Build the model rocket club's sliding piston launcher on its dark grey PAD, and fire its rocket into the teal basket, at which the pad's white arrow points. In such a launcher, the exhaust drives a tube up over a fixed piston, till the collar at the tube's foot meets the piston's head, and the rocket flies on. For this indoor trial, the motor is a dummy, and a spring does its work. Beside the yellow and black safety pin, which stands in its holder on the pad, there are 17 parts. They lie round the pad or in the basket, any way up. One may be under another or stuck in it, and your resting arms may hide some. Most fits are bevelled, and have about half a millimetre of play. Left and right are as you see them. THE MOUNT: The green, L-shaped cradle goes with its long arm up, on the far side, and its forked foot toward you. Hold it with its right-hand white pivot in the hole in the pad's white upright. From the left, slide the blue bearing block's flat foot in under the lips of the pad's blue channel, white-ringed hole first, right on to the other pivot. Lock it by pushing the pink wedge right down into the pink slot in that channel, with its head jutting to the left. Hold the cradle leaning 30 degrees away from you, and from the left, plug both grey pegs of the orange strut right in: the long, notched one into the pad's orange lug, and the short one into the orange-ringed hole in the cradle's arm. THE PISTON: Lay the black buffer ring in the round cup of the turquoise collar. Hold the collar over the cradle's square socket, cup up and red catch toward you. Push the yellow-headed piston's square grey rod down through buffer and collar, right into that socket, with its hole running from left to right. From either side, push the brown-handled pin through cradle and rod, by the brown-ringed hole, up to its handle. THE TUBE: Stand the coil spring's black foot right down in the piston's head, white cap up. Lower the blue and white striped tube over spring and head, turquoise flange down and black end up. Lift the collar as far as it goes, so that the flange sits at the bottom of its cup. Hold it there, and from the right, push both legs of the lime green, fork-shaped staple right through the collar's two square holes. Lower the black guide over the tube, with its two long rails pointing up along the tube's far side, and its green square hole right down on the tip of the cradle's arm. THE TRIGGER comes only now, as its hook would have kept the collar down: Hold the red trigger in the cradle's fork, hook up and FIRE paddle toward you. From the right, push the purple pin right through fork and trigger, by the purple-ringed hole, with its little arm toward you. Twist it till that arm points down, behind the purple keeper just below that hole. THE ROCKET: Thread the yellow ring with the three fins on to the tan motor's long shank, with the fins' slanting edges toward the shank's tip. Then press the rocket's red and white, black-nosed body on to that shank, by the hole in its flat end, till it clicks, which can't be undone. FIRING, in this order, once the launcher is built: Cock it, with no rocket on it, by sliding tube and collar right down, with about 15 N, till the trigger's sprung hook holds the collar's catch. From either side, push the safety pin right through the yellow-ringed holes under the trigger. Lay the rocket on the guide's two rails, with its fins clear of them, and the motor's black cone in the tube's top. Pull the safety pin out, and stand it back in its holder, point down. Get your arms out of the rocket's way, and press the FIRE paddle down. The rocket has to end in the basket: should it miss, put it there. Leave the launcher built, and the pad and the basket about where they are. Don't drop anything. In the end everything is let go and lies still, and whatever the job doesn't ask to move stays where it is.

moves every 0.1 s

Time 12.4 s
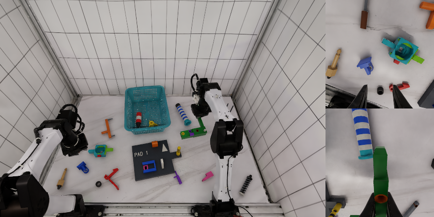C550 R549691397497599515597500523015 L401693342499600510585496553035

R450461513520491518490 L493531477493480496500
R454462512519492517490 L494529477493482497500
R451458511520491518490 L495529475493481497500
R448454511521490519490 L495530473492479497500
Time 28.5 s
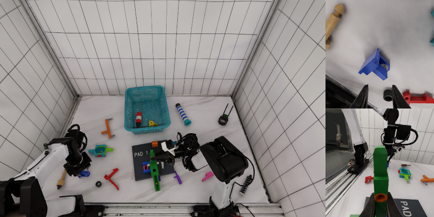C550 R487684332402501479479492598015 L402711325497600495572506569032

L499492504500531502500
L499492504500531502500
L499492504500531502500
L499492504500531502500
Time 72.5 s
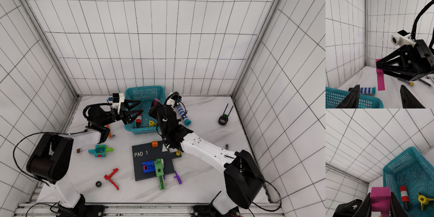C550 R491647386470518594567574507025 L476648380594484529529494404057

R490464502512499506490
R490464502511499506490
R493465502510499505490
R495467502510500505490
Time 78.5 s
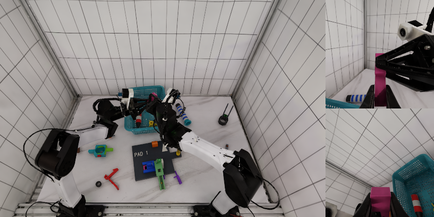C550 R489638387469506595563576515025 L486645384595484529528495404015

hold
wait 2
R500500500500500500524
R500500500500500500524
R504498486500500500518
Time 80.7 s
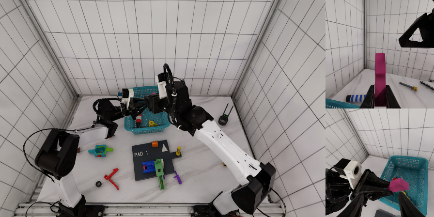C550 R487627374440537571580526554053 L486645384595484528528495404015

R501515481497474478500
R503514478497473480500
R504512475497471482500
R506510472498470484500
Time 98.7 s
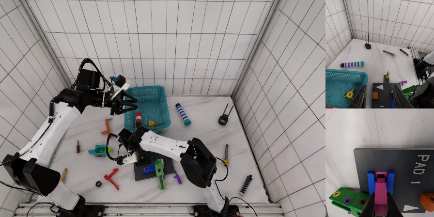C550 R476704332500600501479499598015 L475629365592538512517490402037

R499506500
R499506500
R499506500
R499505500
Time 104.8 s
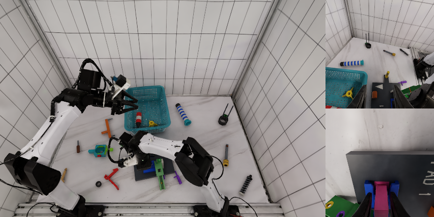C550 R477712332502600500479501598027 L475630366592538512518488402037

R498477501 L486537534482483510500
R498468501 L482539534480480511500
R498463501 L479537531481480511500
R501470499 L478536530481479511500
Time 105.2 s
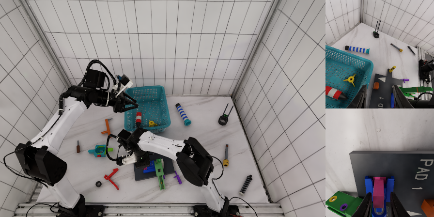C550 R475707332501600500479500598028 L471642377585550518535472411037

R503478498 L477538529481479511500
R503483497 L475540527481479512500
R501484499 L474541526481479512500
R500484500 L472541525481479512500
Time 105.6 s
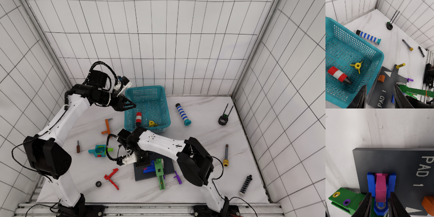C550 R477706332503600499479502598028 L466653385576561522553462424037

R499484501502500503500 L471540523481479512500
R498485500502500503500 L470541521481478512500
R499487501 L469541519481478512500
R499492501 L467542516482478513500
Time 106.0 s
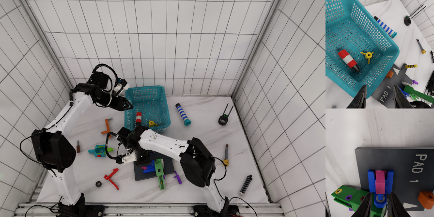C550 R476702332500600500479500598028 L459665392565572524569456443037

L466541516482478513500
R500502500 L464541514482478513500
R500503500 L463541512482478513500
R500503500 L462542509482478514500
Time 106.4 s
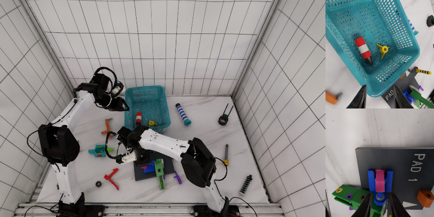C550 R476701332500600501479499598028 L450676397553582523582456464037

R500503500 L461542507483478514500
R500503500 L461541505483478515500
R500503500 L460540504483478515500
R500503500 L458540502483477516500
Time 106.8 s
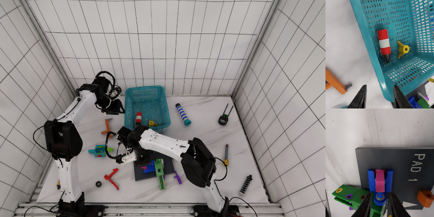C550 R476701332500600501479499598028 L441688400540590519592462487037

R500503500 L457540500483477516500
R500502500 L456540496483477517500
R500502500 L455538495484478517500
R501502500 L465527494488484514500
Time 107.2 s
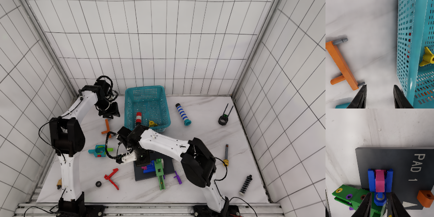C550 R476701332500600501479499598028 L431699400525596513596474509037

R501502500 L467524492488485513500
R501502500 L469522492489486513500
R501502500 L469522492489486513500
R501502500 L474520491490489511500
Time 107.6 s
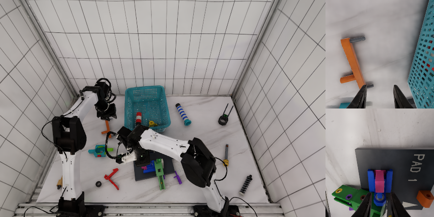C550 R476701332500600501479499598028 L425704401516598509596482521037

R501502500 L475518489491490510500
R501502500 L477514490492491509500
R501502500 L478513490492491509500
L479514489492492509500
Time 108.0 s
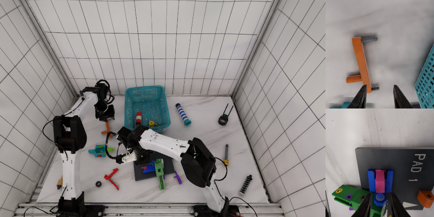C550 R476701332500600501479499598028 L421707400511599506595487528037

L480514489492493509500
L481513489492493508500
L481513489492493508500
L480513489492493508500
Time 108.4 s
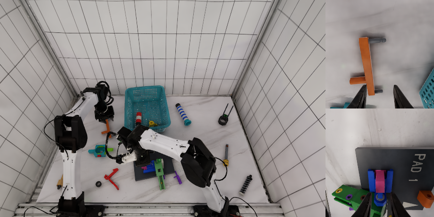C550 R476701332500600501479499598028 L419709400508600504594491533037

L483510489493495507500
L485508490494496506500
L487506491495497506500
L488505491495497505500
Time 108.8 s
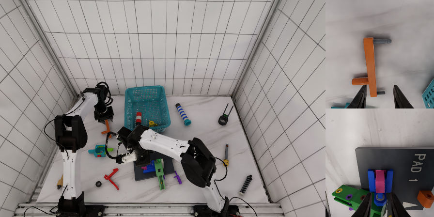C550 R476701332500600501479499598028 L417710400506600503594493534037

L488505491495497505500
L489506491495497505500
L490505492495498504500
L493504493496499503500
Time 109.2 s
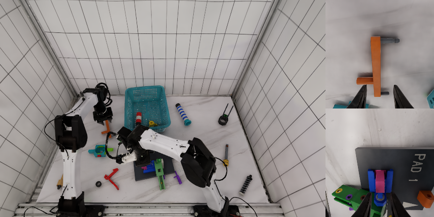C550 R476701332500600501479499598028 L415711398503600500593497536037

L497502496498500502500
L499500498
hold
hold
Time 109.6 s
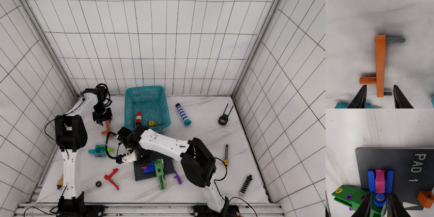C550 R476702332500600500479500598028 L414712398501600499593499537037

L502499499
L502499499
L502499499
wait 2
L502498500
L501498501
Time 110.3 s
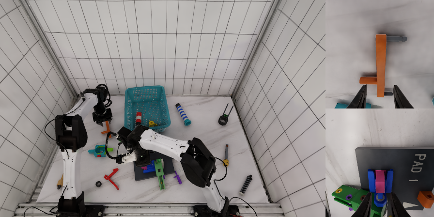C550 R476702332500600500479500598028 L414712397501600498593499537037

L501497502
L501497502
L501497502
L500497502
L500497501
L500497501
L501505502502500499500
L500512502503500499500
L500515502504500499500
L500510504504500499500
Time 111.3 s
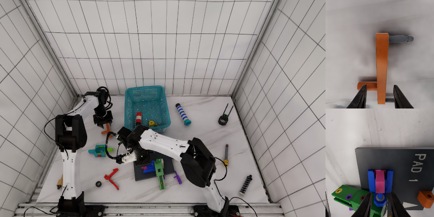C550 R476702332500600501479500598028 L414716396501600498593500537037

L500505507504500499500
L500502508504500500500
L500504505
L500507503
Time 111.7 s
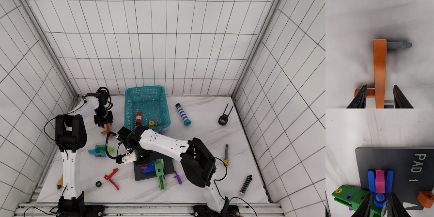C550 R476702332500600501479500598028 L414719398502600501593498537037

L500509501
L500510501
L500510500
L500508500
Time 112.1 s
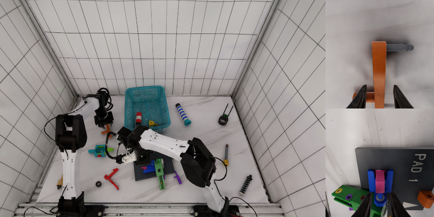C550 R476702332500600501479500598028 L414720398502600502593498537037

L500506500
L500505499
L500505498
L500505498
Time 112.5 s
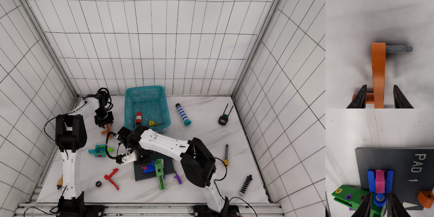C550 R476702332500600501479500598028 L414720399502600503593497537037

L500505498
L500504499
L500504499
L500504499
L500504499
L500504499
L500504499
L500504499
L500504499
L500504499
L500503499
hold
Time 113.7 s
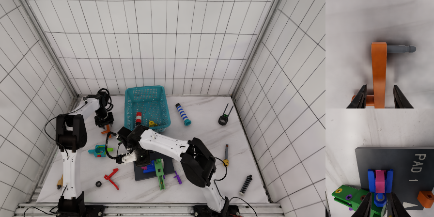C550 R476702332500600501479500598028 L414721398502600502593498537037

hold
hold
hold
L500500500500500500470
L500500500500500500470
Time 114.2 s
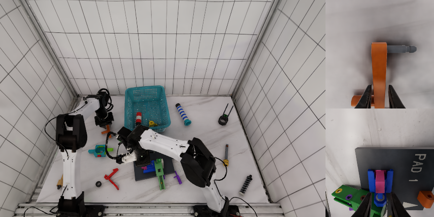C550 R476702332500600501479500598028 L414721398502600501593498537023

L500500500500500500485
L500499500500500500493
L500500500500500500493
L500500500500500500493
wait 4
R498482501506501504500 L500483500
R497464501513501508500 L500467500
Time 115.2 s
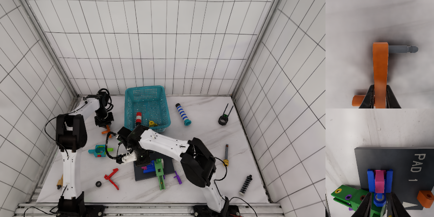C550 R476702332501600502479498598028 L414721398502600501593498537015

R497445502519501512508 L506447501502500499490
R496428502524501517508 L513433503504500498490
R497421504525502520508 L525430498505499497490
R502425506524505520500 L536427494506499495490
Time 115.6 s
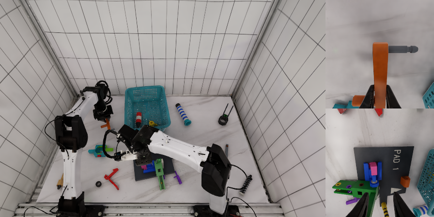C550 R476684332487597522480476595038 L417707401503600504593496537015

R508430509523507519506 L546428489507499493490
R511433510522509519500 L548424487509499492490
R507451508516507515506 L532437489509498494490
R510451509514509517500 L530437487509497493490
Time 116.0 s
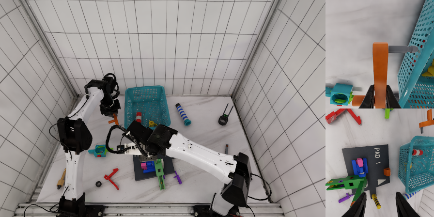C550 R480667334475588540490457590045 L432693398508599509593489534015

R513450511514511519500 L534437485509497492490
R519447514513514522500 L543434482510498489490
R523440518514516525500 L551430478512498487490
R516453515510513520507 L539442480510499489490
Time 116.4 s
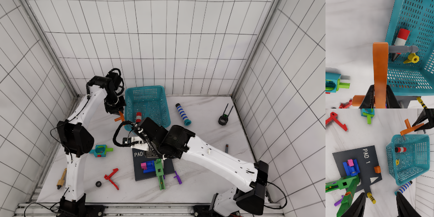C550 R485657336468581550503449586046 L442683395514598513592482535015

R513466516507513518507 L532449482509498489490
R510477516503513516500 L529456484508498489490
R513479519502515517500 L531458483508497488490
R512477517501515520500 L537459480508498487490
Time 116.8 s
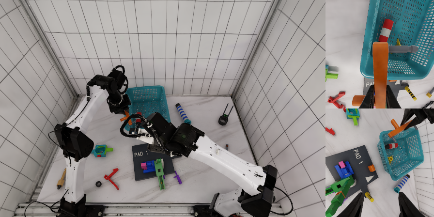C550 R489653341467576556519447583052 L452674390522596516590474534015

R509476514501513522500 L544460477508500485490
R507477511500512522500 L544462479508500484490
R503479510499511523505 L542465479507499483490
R500481509498511523505 L541468478507499482490
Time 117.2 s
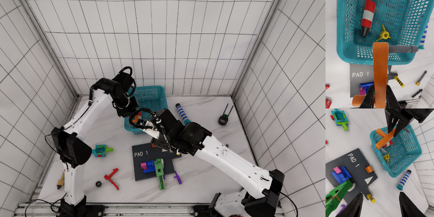C550 R494652346465573559538453580055 L467670381533593517587463533015

R498483508497510523500 L541468477507500481490
R498482508497510524500 L541467476506500481490
R498482508497510524500 L541466476506501480490
R498481507498510524500 L541467474506501480490
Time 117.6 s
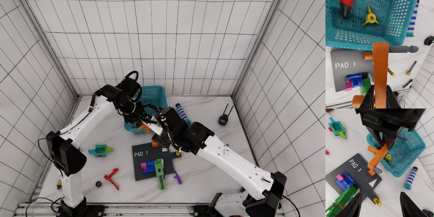C550 R495653348462572558553465577057 L479668372544588515582453532015

R498480508497511526500 L528470482506500484490
R499479509496512529500 L518470493507499487490
R500479511495513531500 L509470502507499490490
R500478511495513532500 L504474504507499492490
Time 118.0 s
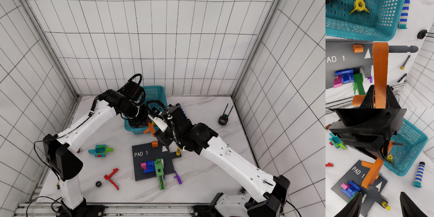C550 R497654351458569558566480572057 L485667368550585515579448531015

R500477510495513532500 L502475502506499493490
R500476510495512532500 L502476502506499493490
R500475509495512532500 L501478501505500494490
R499475509495511532500 L500484500504500496490
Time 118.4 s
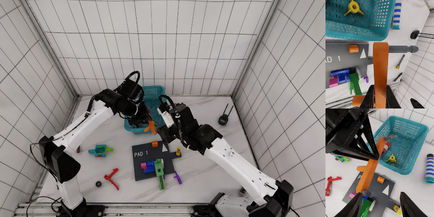C550 R500654355451564559580506560057 L485661368555582519576442529015

R498476507495510532500 L500493501
R498477507494510532500
R498477506494509532500 L500502501
R499477507494509532500 L500503500
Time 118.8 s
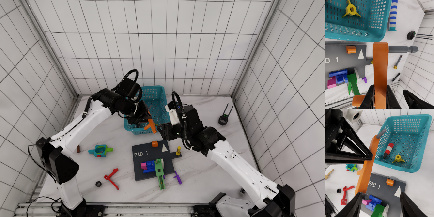C550 R501655356443559557581532549057 L485660369556580521575440529015

R499477507494509532500 L500503499
R501477507493509531500 L501504498
R502477507493509530500 L501504497
R503478507493508530500 L500504497
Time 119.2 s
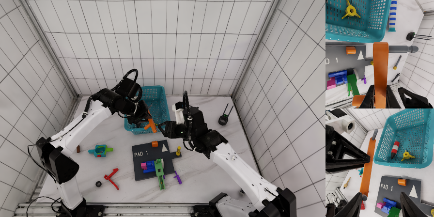C550 R501656357434552555574557536057 L485660369556580521575440529015

R501480504491507529500 L500504497
R500483500490505528500 L500504498
R491483493492500523500 L500503499
R486481489496497518500 L500502501
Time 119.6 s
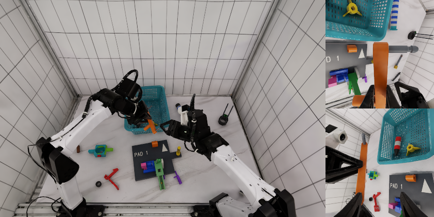C550 R502659358429547553564574519057 L485660368556581520575441530015

R484478488500495513500 L500502502
R486479489502495510500 L500502502
R486481489502495508500 L500502502
R486483489502494508500 L501501502
